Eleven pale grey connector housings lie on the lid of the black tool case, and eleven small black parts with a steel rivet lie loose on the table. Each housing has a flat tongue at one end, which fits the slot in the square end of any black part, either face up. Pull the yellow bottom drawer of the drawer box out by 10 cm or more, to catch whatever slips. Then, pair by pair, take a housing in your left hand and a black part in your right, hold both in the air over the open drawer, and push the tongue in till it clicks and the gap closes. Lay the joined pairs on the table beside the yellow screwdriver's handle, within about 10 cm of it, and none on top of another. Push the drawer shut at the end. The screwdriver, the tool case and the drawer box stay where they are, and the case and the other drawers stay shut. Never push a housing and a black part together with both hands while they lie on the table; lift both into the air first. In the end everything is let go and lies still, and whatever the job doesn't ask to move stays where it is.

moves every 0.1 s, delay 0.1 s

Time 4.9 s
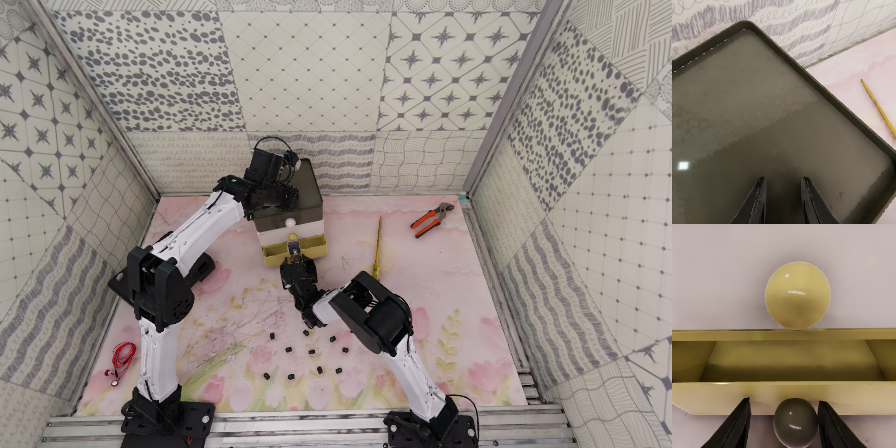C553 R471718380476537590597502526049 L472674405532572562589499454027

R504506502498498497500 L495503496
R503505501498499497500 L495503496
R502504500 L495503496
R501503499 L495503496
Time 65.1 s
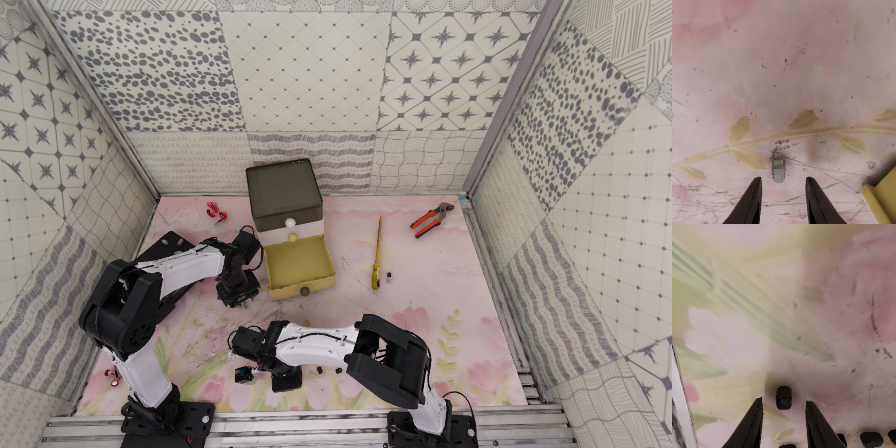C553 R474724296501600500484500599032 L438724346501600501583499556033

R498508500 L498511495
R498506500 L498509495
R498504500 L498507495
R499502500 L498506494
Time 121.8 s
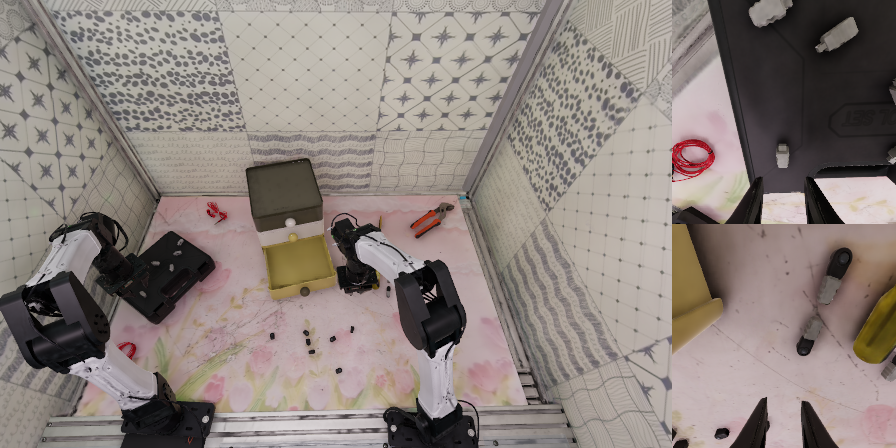C553 R515715349501600497597500524028 L371704345501600500558499581031

R480488454501420500500
R480498455501418500500
R479501459502417502500
R479503464503418504500
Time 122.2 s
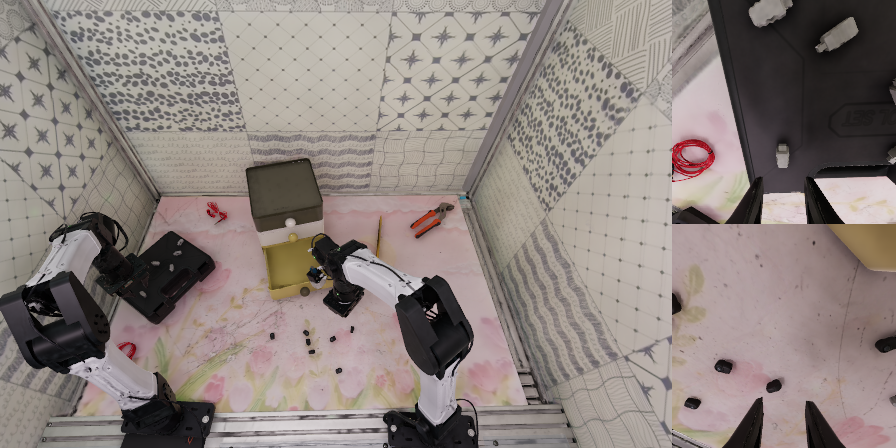C553 R508714333503600495553503585031 L371704345501600500558499581031

R478505468504419505500
R481509477505429505500
R484512484505438505500
R490509496505455505500
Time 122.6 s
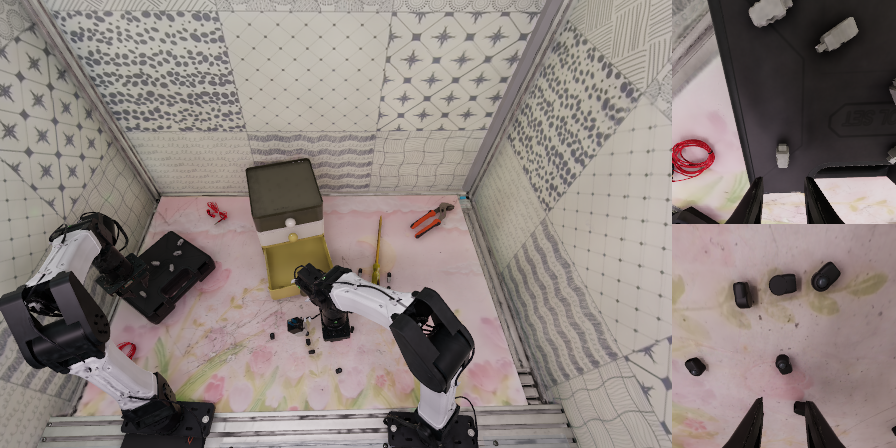C553 R502719320505600495481506598031 L371704345501600500558499581031

R493505503505468505500
R494499506504480505500
R496497505503488504500
R498496504503493503500
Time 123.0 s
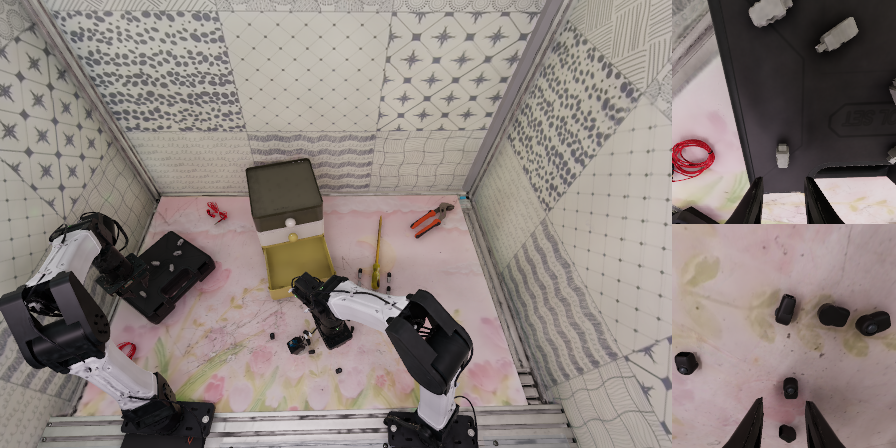C553 R500722319503600498452503588031 L371704345501600500558499581031

R499496503502496502500
R500495502502497502500
R500495501502498501500
R500495501
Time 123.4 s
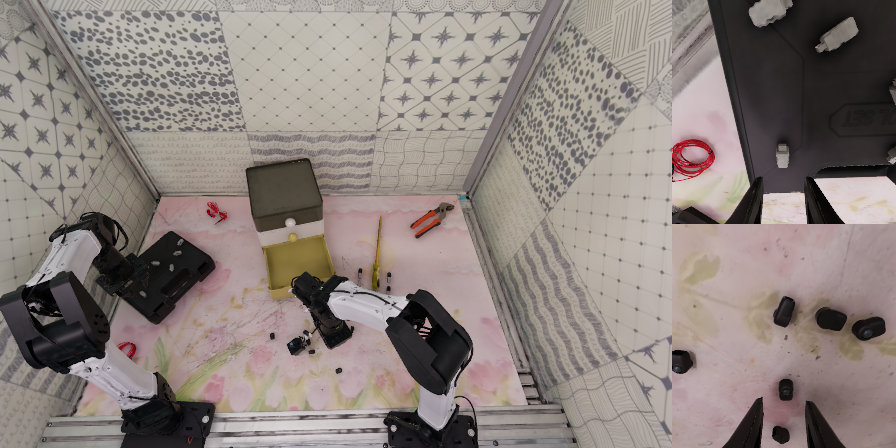C553 R500722319502600499449502586031 L371704345501600500558499581031

R500495502
R500496501
R500498501
hold
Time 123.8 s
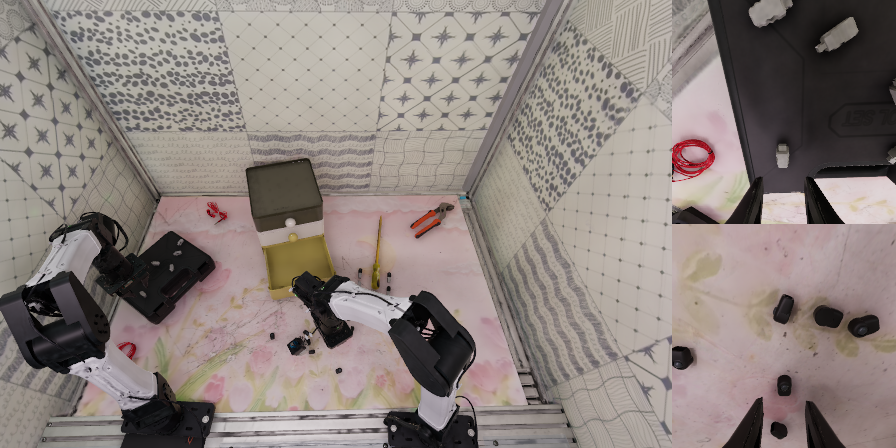C553 R500721320501600500448500586031 L371704345501600500558499581031

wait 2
R500504500 L500504500
R500509500 L500508500
R500508499 L500509499
R499510500 L501512497
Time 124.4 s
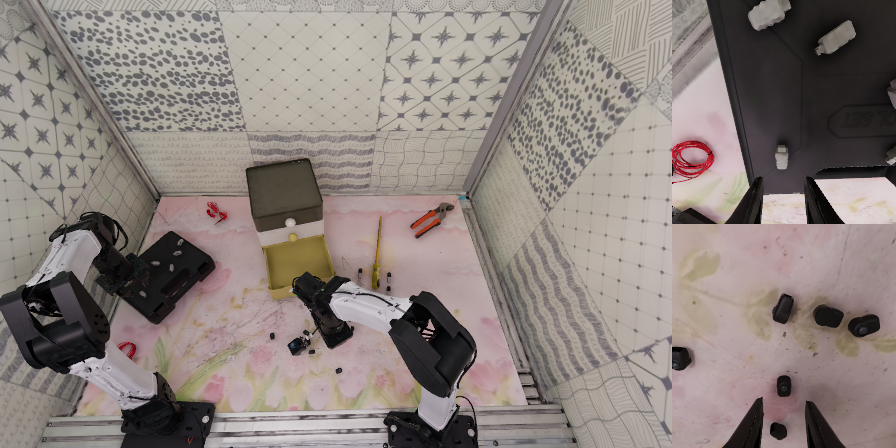C553 R500721320501600501448500585031 L371704346501600501558499581031

R499511500 L502515495
R499513500 L502516495
R500512499 L502514495
R500514499 L502514495
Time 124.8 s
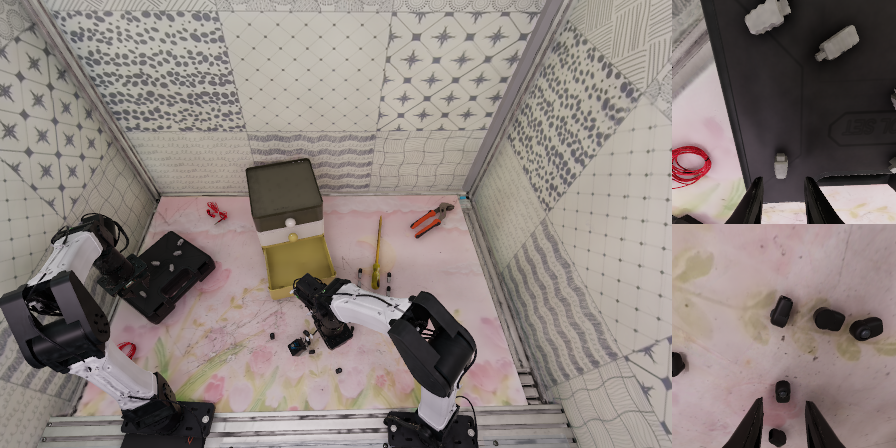C553 R500723320500600502448498585031 L370706346500600502558498581031

R500516499 L503515495
R501515498 L503514495
R501512498 L503511495
R501509498 L503509495
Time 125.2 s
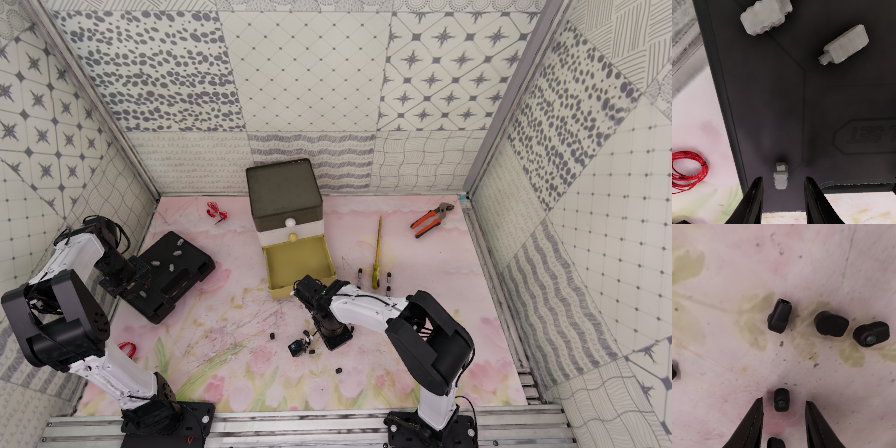C553 R500724320499600502448498586031 L370708346500600502558498582031

R501509498 L503508494
R501509498 L503508494
R502509498 L503508494
R502507498 L503506495
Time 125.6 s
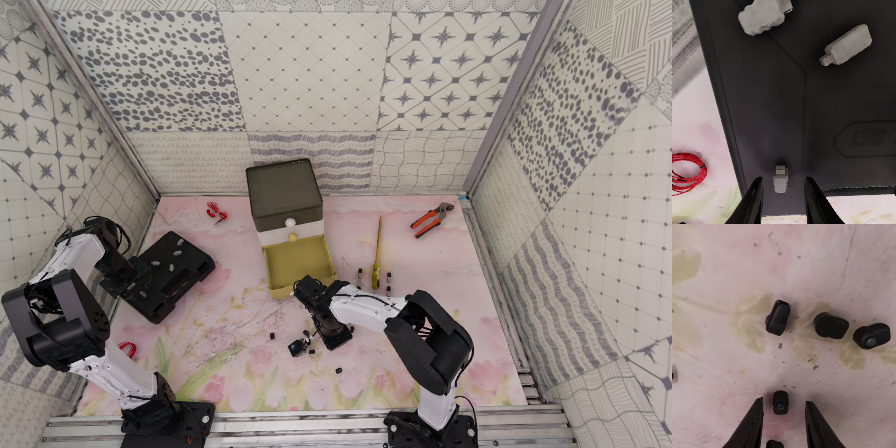C553 R500725320500600502448498586031 L370709346501600501558499582031

R501504499 L502504497
L501502498
hold
hold
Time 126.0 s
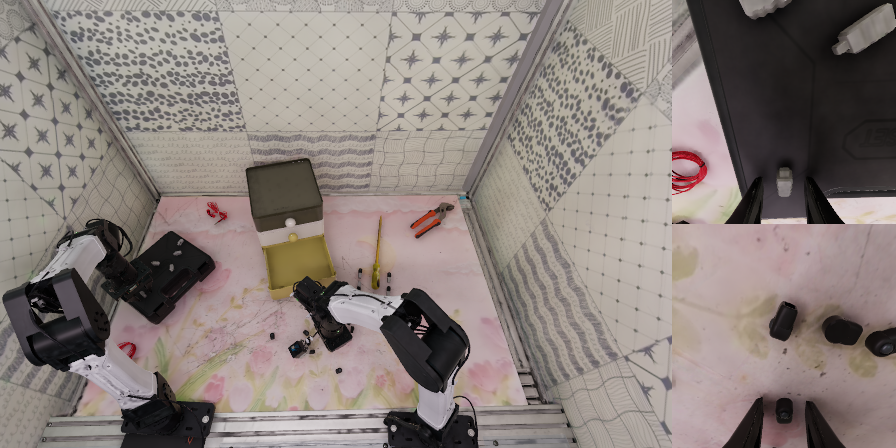C553 R500727320501600500448500585031 L371711345501600500558499582031

hold
hold
R500501500500500501488 L500500500500500500485
R500501500500500501488 L500501500500500500485
R500502500500500501487 L500501500500500500486
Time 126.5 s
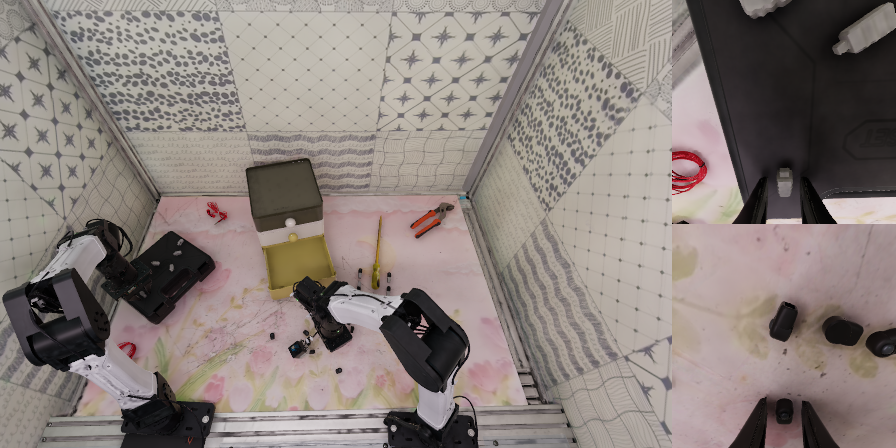C553 R500727320501600500448500585023 L371711345501600500558499582021

R500502500499500500493 L500501500500500500494
R500501500499500500492 L500501500500500500493
R500501500499500500495
hold
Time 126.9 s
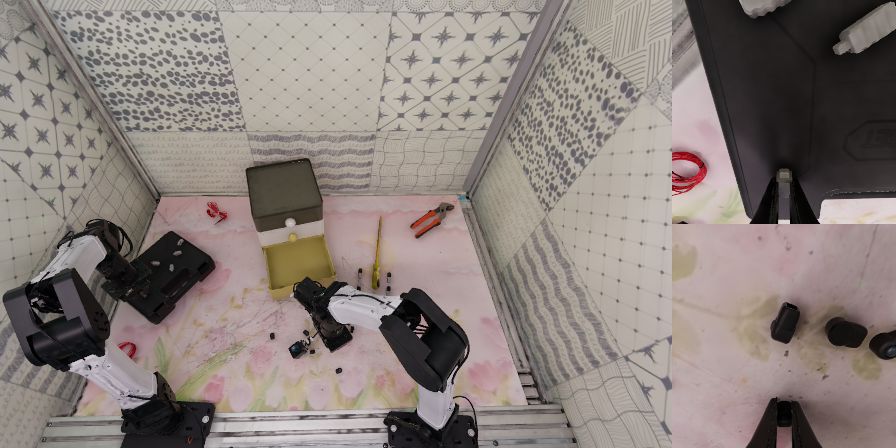C553 R500727319501600500448500585012 L371711345501600500558499582010

hold
hold
R499496500500500501489 L501495500500500500491
R499491500500500501489 L501489500500500500491
R498482502500503504490 L510478503503503500491
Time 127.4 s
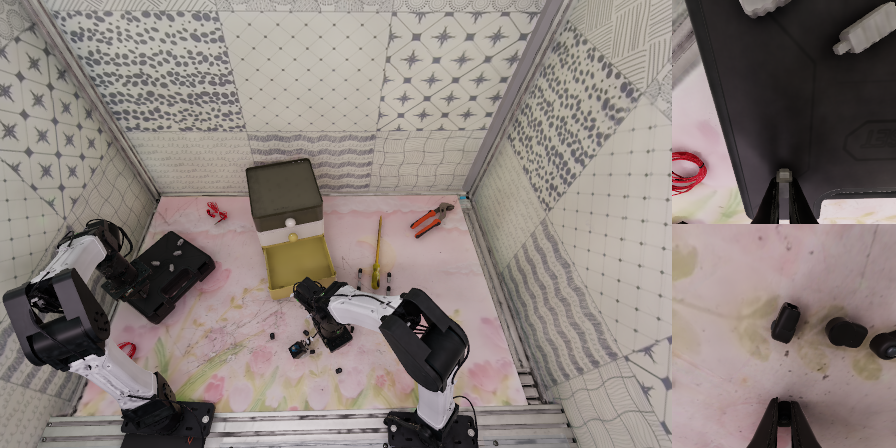C553 R500727319501600500448500585011 L371711345501600500558499582009

R497472505500507507490 L517467506506506499492
R491461510501516519490 L533460511515512497491
R486451515502525529490 L546456517523518495491
R479446523503532541490 L556460522533523493491
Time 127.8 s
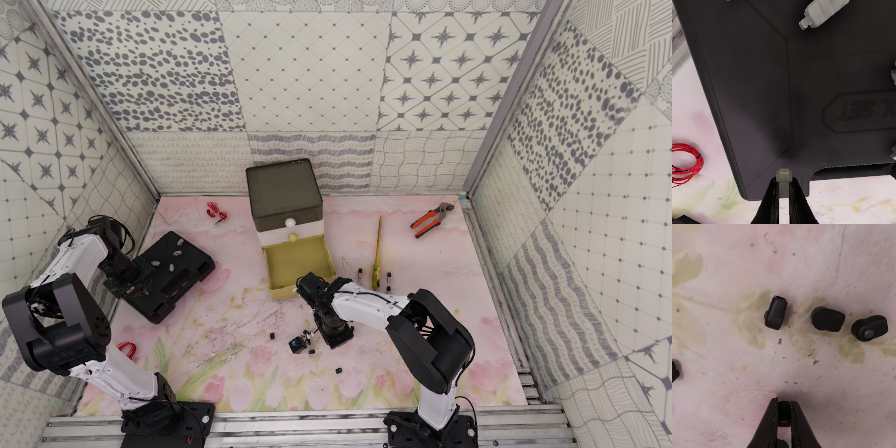C553 R500722321494600499455498589011 L376705346503600505563494578009

R474447528503534549490 L560468527539526492491
R472451531502532552490 L561475530542529492491
R470449535503529554490 L561474535545532492492
R469445537504523554490 L561472537547534493491
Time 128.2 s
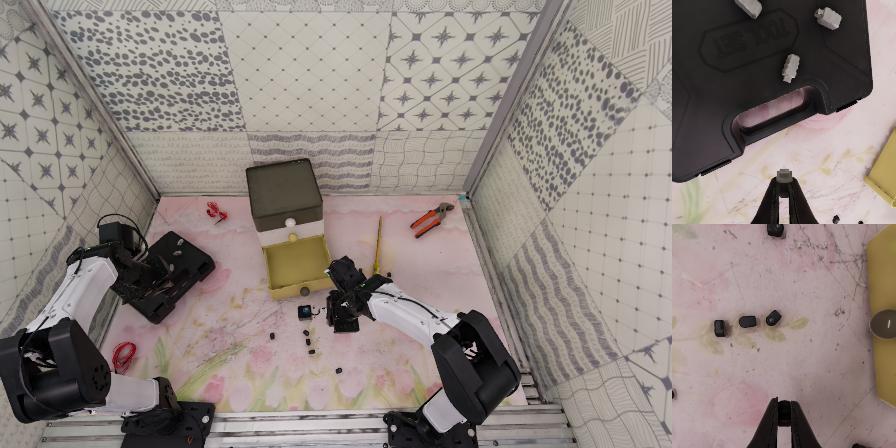C553 R498711328457590510492485599011 L394700348516593533578468554009

R470440539506519554490 L562469538549535493492
R471436539507512553490 L563466537550537494492
R474434538508507552490 L564463536552538495492
R476436536508501549490 L565460533554539495492
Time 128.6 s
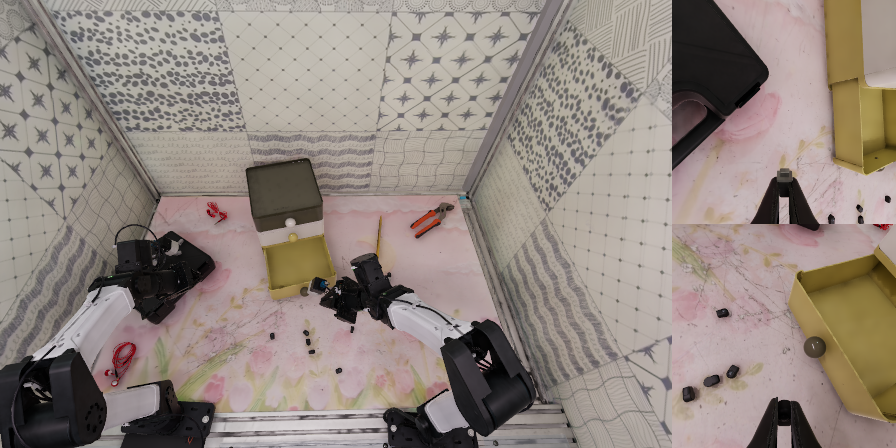C553 R493702338426563524521488597011 L413699354538575555585449511009

R479442532507496546490 L566457530556539495492
R481450527505490540490 L566456527557540495492
R483452523505486537490 L566457523557540495491
R483454524505482532490 L565464518553540495492
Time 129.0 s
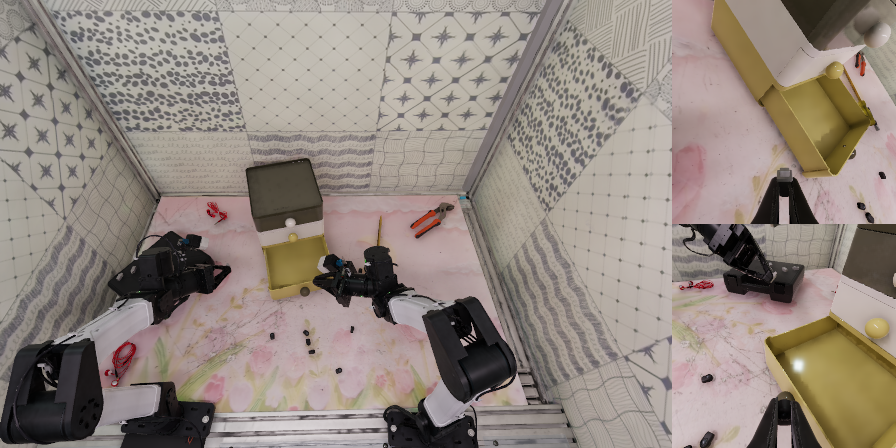C553 R488695349408531525526500597011 L432698359563548561577450460009

R483453527505480528490 L565468513551540494491
R482451529507479523490 L564472511546538494492
R482454527507479518490 L563473511543537494492
R480460521507480513490 L560463513542533493492
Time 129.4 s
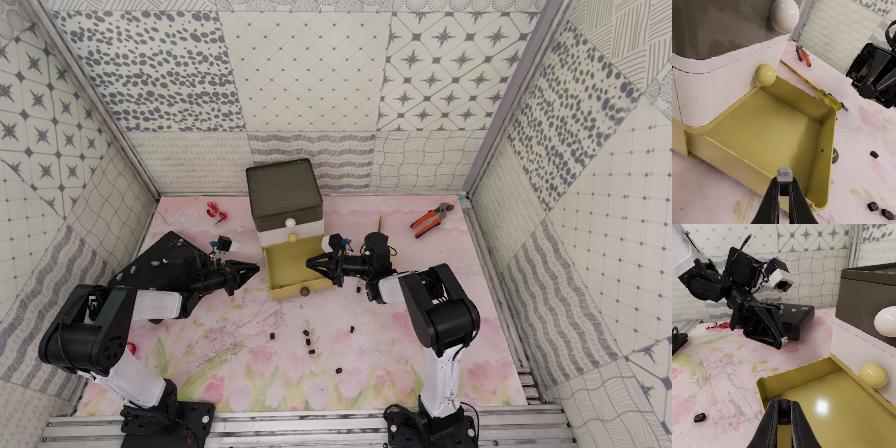C553 R482689360401507509509507599011 L451701362586527544552464422009

R480467516506480510490 L556460512540530492492
R481477508505483506490 L547463507532524493492
R482484502504486504490 L539468504525520494492
R484489495502490502490 L527473502518514495492
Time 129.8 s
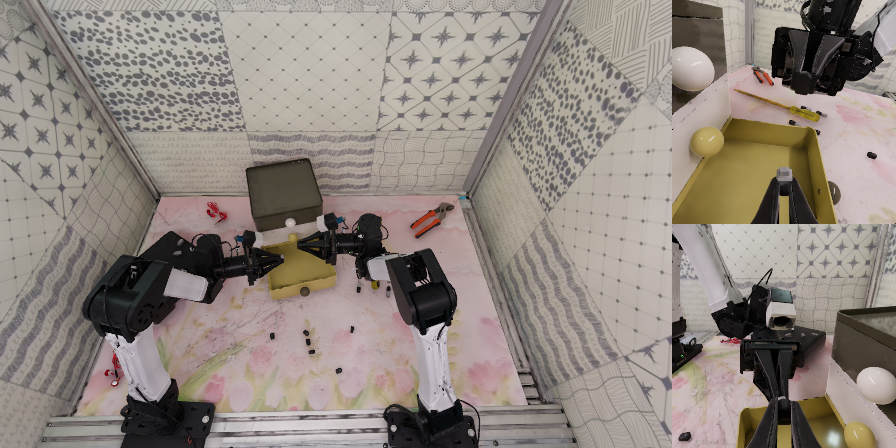C553 R477683369400497492492503600011 L467697366596512525526486404009

R486490493502493502490 L520477501513510496492
R491491495502496502490 L512482499509506497492
R495491498503499502490 L508485499508504498492
R497491499503500502490 L506486500508504498492
